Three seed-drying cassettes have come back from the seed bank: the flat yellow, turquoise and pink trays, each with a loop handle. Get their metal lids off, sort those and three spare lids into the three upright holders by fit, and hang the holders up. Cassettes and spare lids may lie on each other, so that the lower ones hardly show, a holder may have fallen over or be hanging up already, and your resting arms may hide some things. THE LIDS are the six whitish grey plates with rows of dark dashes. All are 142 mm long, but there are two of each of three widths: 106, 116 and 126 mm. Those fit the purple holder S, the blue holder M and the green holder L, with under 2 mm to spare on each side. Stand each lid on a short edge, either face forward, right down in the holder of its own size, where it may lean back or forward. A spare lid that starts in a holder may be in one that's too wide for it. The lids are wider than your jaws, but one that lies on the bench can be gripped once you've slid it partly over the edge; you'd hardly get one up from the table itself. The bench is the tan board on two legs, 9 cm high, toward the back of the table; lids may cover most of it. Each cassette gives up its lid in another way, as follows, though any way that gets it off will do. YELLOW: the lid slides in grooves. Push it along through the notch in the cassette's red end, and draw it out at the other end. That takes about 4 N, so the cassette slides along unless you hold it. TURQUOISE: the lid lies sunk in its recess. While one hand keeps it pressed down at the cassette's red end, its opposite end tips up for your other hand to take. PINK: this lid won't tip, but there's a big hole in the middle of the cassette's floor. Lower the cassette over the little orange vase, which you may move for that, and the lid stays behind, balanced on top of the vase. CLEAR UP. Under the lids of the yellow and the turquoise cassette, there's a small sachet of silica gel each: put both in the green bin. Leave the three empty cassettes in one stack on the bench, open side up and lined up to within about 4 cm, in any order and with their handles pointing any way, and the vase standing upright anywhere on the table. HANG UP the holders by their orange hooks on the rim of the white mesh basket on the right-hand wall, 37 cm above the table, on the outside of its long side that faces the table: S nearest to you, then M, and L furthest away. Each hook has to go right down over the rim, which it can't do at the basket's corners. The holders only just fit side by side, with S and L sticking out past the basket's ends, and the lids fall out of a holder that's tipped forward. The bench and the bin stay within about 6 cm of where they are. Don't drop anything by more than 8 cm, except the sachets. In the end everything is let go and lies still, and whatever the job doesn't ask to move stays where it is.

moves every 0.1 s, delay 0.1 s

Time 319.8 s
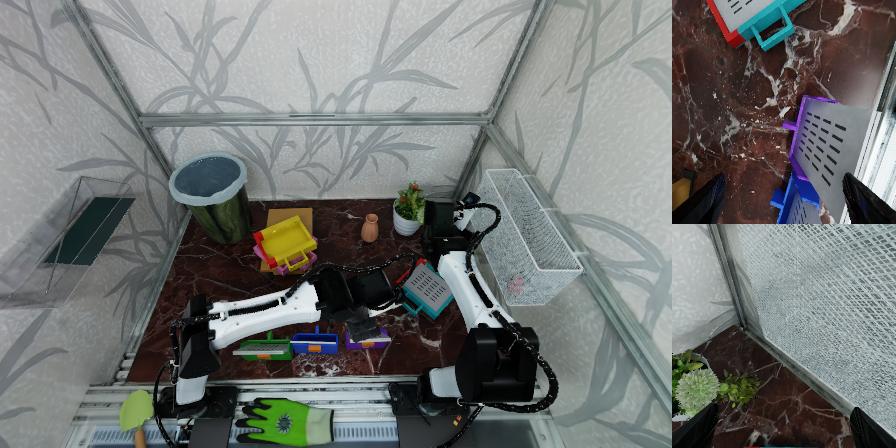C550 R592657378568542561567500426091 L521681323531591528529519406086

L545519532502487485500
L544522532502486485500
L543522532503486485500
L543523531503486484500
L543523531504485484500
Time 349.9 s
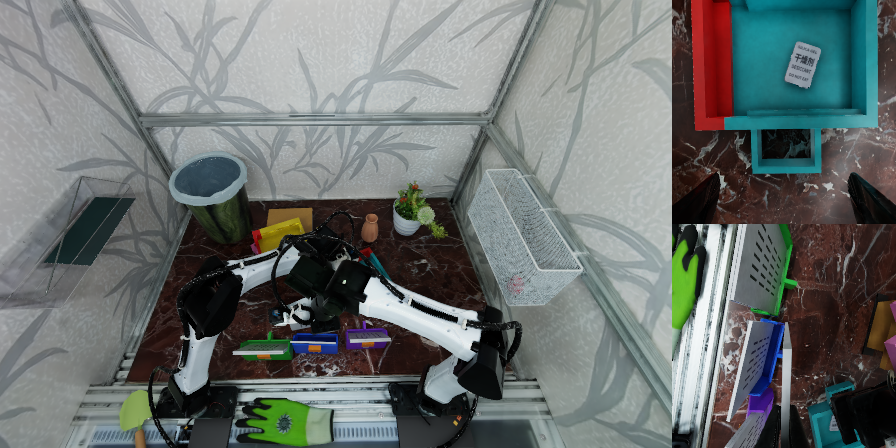C550 R486672315468594511480482596004 L501709364537591519544501410090

R507504497499500496497
R504503499
R502502500
hold
hold
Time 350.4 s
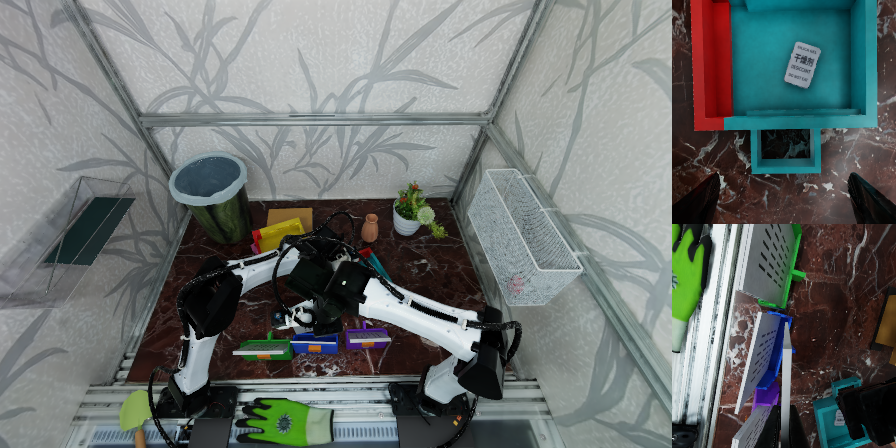C550 R488673314471595510479484596004 L501709364537591519544501410090

hold
R499504500 L501504501
R499506500500500501497 L502507502500499499500
R499513499 L505516502
R499520498499500502497 L507524502
R499521499500502502497 L509530502
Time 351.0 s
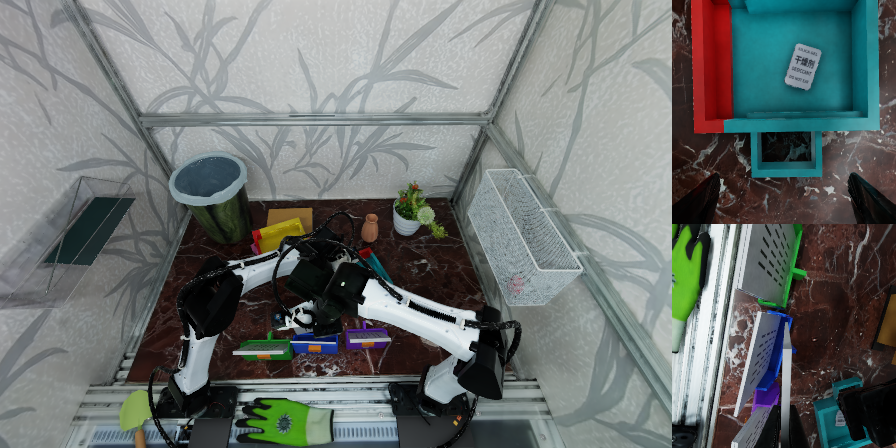C550 R488676314473596510479484597004 L501710364538590520543502410090

R497516500501503504497 L509537502
R492508501502505505497 L505539501497499502500
R490503502502507505497 L502536501497499503500
R490501502502512505497 L500526501498499502500
R492503502501516504497 L500520501
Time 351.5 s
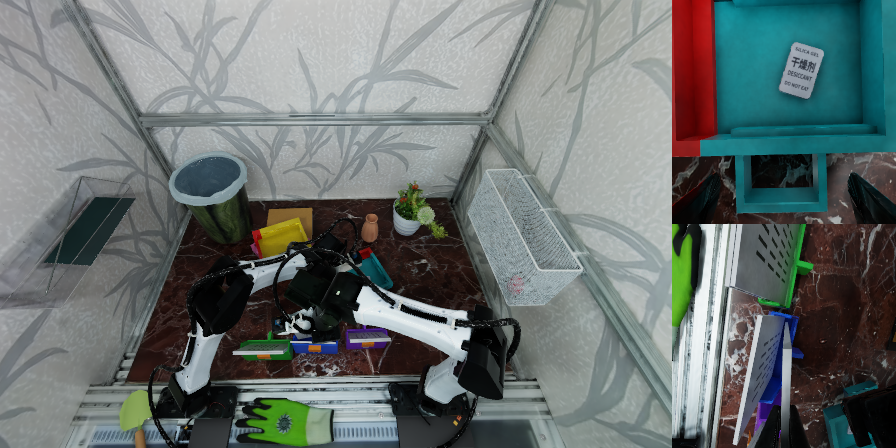C550 R487682313473596511484485598004 L504717364539590520543502410090

R494506499501517503497 L499517500498499502460
R496510497501516502497 L499517500498499502460
R498515499501511502497 L498517500498499503479
R499517502502506501497 L498517499497499503487
R500520504504504501497 L498516499497499503487
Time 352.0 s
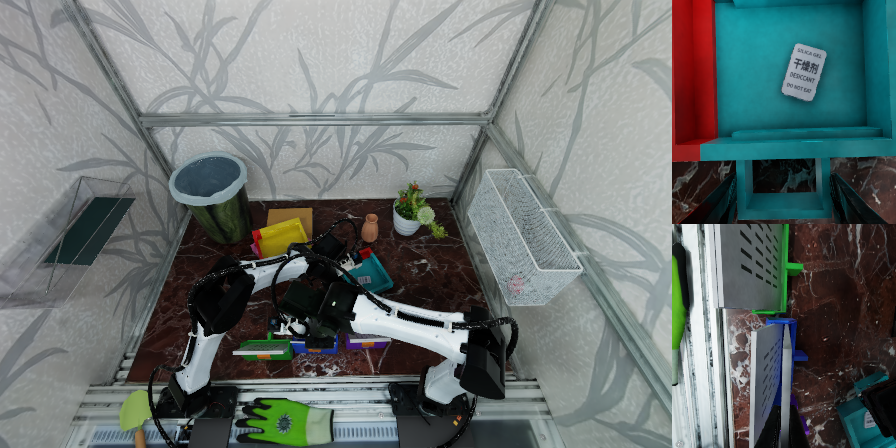C550 R486685312474595516499484599004 L505717365540589521543502410064

R500522504505503502497 L498516499497499503487
R500522501505502502497 L497515498497499503490
R500518500505501502497 L496515497497500503490
R499508501504501503497 L495510496497500503490
R499502502503501503497 L494504495496500504490
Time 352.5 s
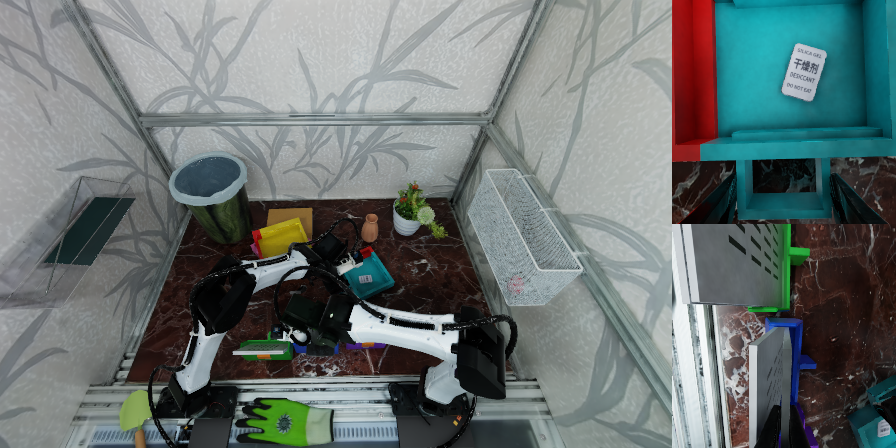C550 R486693311475595519501481598004 L506717366540589521543502410064

R500501503502501503497 L493492495497500505490
R500501503502501502497 L493479496498500505490
R500501503502501502497 L491465494502502507490
R500501503 L491452493506504507490
R500501503 L492450494507505506490
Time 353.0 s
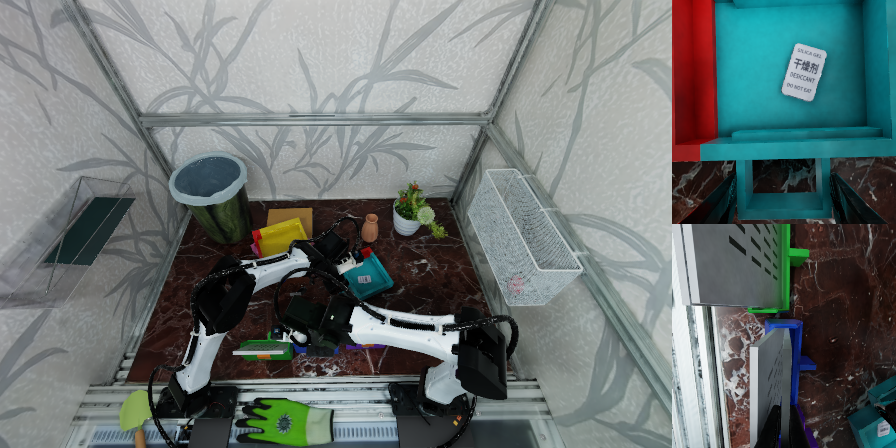C550 R486693311475595520501480598004 L505716365536591520543503410064

R500501503 L490440496510506505490
R499501503 L489431501513506503490
R499501503 L489423505515506501490
R499501502 L486419510517505499490
R499501502 L482420513517504499490
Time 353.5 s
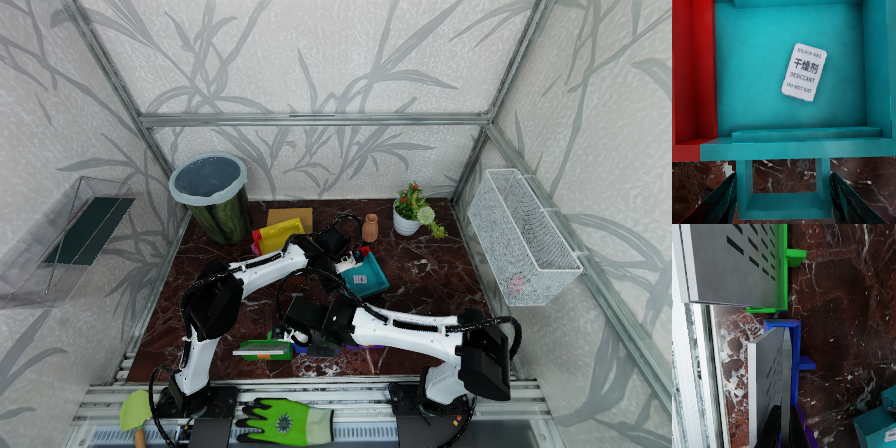C550 R486693311474594521502479598004 L500705362528593523537512408064

R499501502 L477425515516503500490
R499501502 L482439513512502499490
R499501502 L476443517512500500490
R499501501 L471443519513500500490
R499501501 L466437521514499500490
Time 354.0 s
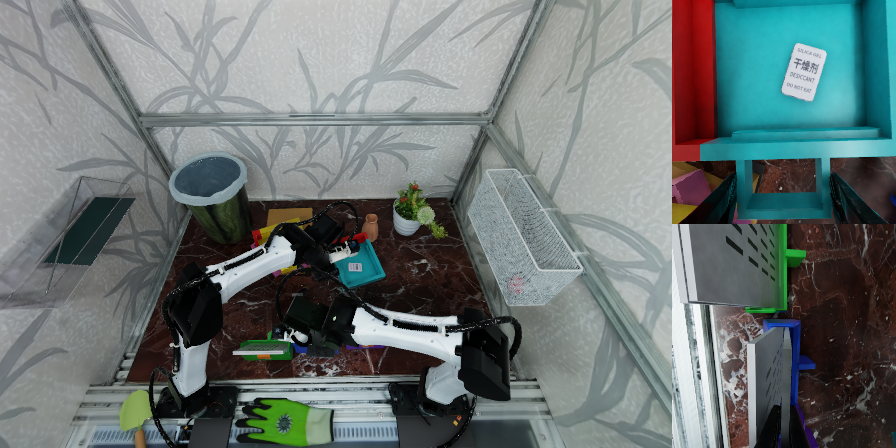C550 R486693311474594521502479598004 L495691365526591532534522408064

R499501501 L475440517513500498490
R499501501 L474439518514500498490
L471442518514500499490
L464442521514499501490
L470447518513499500490
